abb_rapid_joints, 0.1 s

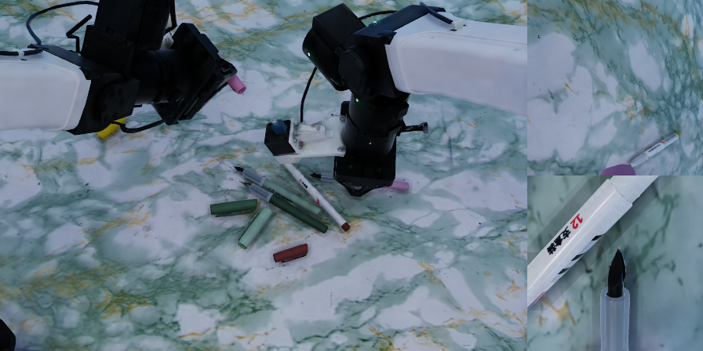R joints 39 118 81 -53 0 -50, 295 -72 14, 0 0 -100, 100 -3 0, 31. L joints -22 93 46 8 13 -68, 381 104 91, 59 -49 -63, 35 -55 76, 17. Camera -109 9 707, 49 5 -87, 10 -100 0
T_ROB_R: MoveAbsJ [38.7,117.6,80.8,-53.5,0.3,-50.5], vmax, fine, tool0;
T_ROB_R: g_MoveTo 30.9;
T_ROB_L: MoveAbsJ [-21.9,93.3,45.9,8.2,13.0,-67.9], vmax, fine, tool0;
T_ROB_L: g_MoveTo 16.8;

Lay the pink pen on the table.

T_ROB_R: MoveAbsJ [38.7,117.8,80.1,-52.6,0.2,-50.5], vmax, fine, tool0;
T_ROB_R: g_MoveTo 30.8;
T_ROB_L: g_MoveTo 0.0;
